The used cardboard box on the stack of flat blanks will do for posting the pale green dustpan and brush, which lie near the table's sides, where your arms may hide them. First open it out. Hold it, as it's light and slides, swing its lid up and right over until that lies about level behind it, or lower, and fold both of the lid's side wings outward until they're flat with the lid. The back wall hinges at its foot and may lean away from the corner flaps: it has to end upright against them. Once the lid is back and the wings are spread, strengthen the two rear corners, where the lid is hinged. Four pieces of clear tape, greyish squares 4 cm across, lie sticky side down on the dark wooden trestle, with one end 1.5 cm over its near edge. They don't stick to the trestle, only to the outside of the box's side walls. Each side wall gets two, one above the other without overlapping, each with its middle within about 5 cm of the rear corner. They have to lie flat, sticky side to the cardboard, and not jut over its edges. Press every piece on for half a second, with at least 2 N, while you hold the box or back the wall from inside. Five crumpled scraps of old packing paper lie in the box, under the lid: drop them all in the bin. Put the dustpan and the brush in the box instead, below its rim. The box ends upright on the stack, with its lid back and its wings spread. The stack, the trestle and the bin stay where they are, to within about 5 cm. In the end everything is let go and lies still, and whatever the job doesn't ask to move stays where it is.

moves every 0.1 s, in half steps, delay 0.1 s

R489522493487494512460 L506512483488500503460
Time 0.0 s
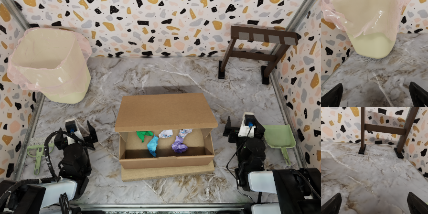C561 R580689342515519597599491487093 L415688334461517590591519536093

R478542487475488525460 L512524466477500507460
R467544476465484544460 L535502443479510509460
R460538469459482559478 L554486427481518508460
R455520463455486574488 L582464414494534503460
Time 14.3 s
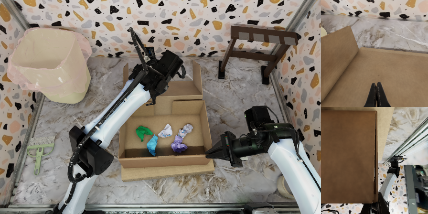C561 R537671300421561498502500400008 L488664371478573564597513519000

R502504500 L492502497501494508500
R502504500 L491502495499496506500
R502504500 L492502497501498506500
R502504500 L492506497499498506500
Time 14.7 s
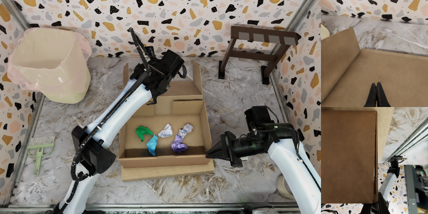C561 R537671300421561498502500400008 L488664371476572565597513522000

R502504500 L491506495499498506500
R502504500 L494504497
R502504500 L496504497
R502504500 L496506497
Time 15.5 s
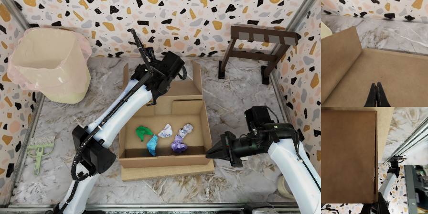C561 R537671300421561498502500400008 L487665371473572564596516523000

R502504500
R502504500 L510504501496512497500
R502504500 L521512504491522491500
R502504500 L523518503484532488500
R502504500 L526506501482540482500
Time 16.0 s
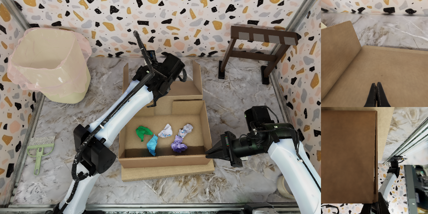C561 R537671300421561498502500400008 L487670370474575561597519518000

R502504500 L519492504481540478500
R502504500 L513486505483540478500
R502504500 L512492503481540478500
R502504500 L514500496479542480500
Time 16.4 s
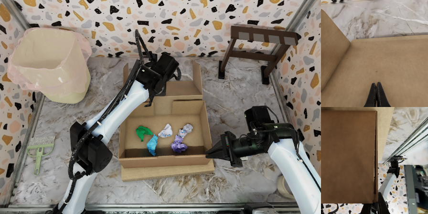C561 R537671300421561498502500400008 L488676370486583554599516500000

R502504500 L516502496478542481500
R502504500 L515504494476542481500
R502504500 L513504494478536483500
R502504500 L514506496478532485500
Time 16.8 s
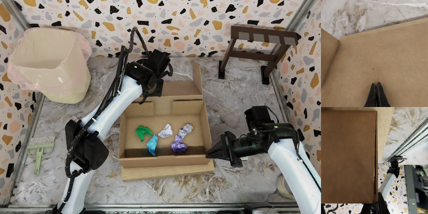C561 R537671300421561498502500400008 L488678369499590544598510482000

R502504500 L515512490481524490500
R502504500 L514516482483518492500
R502504500 L513512470485514494500
R502504500 L512504468489510495500
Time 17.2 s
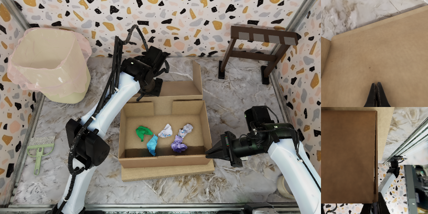C561 R537671300421561498502500400008 L489679368505593537596505473000

R502504500 L511498460489510495500
R502504500 L508490453487510495500
R502504500 L509490444484512498500
R502504500 L511488438482512500500
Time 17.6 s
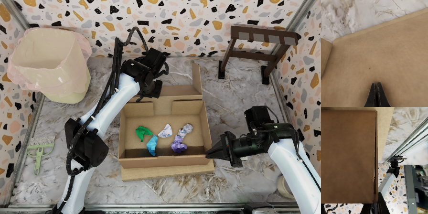C561 R537671300421561498503500400008 L488680367505593536596505473000

R502506500 L512486436482514500500
R502504500 L516482432480514498500
R502506502 L517480427479516496500
R502504502 L519478425481516496500
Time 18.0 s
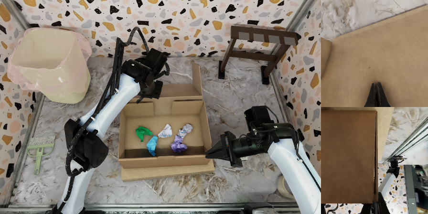C561 R537671300421561498503500400008 L489680366504593536596507472000

R502504500 L518478429481514494500
R502506500 L515480438483514494500
R502504502 L512484448483512494500
R502506502 L511486458485510494500
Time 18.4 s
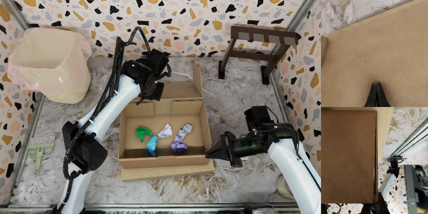C561 R537671300421561498503500400008 L490677362505594535595507470000

R502504500 L511486460485510494500
R502504502 L511486460485510494500
R502504502 L512488462487510493500
R502504502 L510492467487510495500
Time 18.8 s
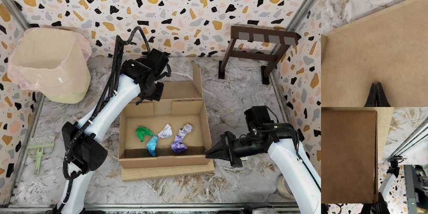C561 R537671300421561498503500400008 L490676361505594534595506469000

R502504500 L510492467487508495500
R502504502 L512492468489508493500
R502504502 L511494474491506495500
R502504502 L510496481493506495500
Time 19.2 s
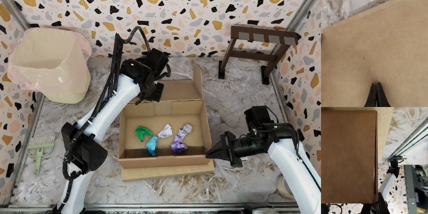C561 R537671300421561498503500400008 L490675359506595531594505467000

R502504502 L509498489496504497500
R502506502 L507500495
R502504502 L504502498
R502504502 L504502498
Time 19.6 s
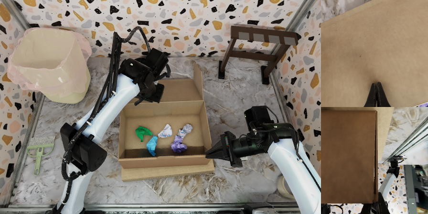C561 R537671300421561498503500400008 L490675357508595529594502466000

R502504502 L504502498
R502504502 L504502500
R502504502 L502502500
R502504502
R502504502
R502504502
R502504502
R502504502
R502504502 L499488512508498497500
R502504502 L499472524517496492500
R502504502 L491458539526482497500
R502504502 L478448555532468502500
R502504502 L471440578551448506500
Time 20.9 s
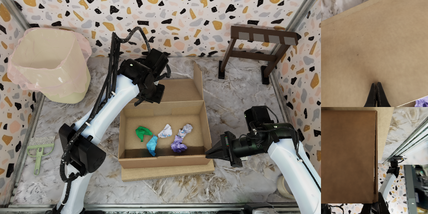C561 R537671300421561498503500400008 L492674356510595529594501466000

R502504502 L458438602565430508500
R502504502 L448454601570422514500
R502504502 L443452594572420513500
R502504502 L446448587566430514500
